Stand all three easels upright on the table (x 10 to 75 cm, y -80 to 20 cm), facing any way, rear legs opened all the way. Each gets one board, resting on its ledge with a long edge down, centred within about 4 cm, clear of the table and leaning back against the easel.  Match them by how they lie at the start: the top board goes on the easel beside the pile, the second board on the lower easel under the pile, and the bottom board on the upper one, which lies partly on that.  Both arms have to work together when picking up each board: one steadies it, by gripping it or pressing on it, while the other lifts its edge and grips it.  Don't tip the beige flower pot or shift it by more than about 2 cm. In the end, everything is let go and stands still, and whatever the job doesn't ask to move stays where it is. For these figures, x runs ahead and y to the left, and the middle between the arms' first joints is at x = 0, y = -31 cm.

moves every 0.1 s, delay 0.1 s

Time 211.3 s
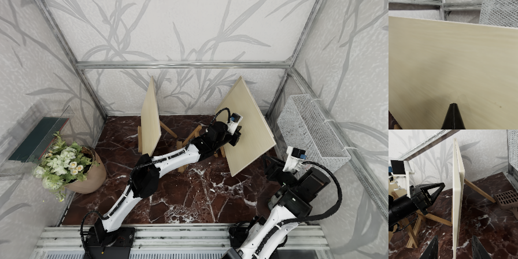C550 R573650338479525595589544508039 L556657384576517563564499423000

L512515500
L513513500
L513509499
L512506499
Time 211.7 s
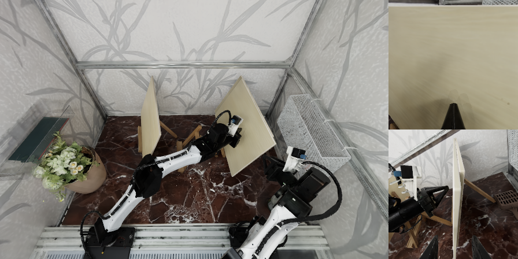C550 R573650338479525595589544508039 L558661384576518562563499423000

L510504499
L508502499
L507502499
L507503499
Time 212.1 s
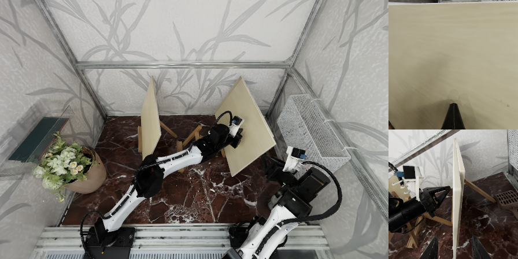C550 R573650338479525595589544509039 L559662384576518562563499422000

L507502499
L506503499
L503503499
hold
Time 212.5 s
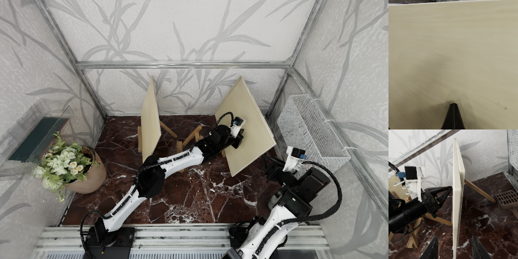C550 R573650338479525595589544509039 L561662384577517562563500422000

hold
hold
hold
hold
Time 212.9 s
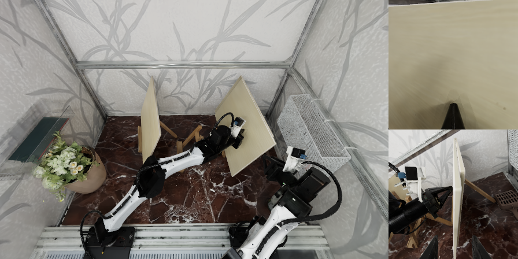C550 R573650338479525595590544508039 L561662384577516562563501422000

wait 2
R506497511502504498500 L500501501
R511495520504508497500 L501502501
R513495520504508497500 L501502501
R512501521503508499500 L502502501
R508505521502506501500 L502502501
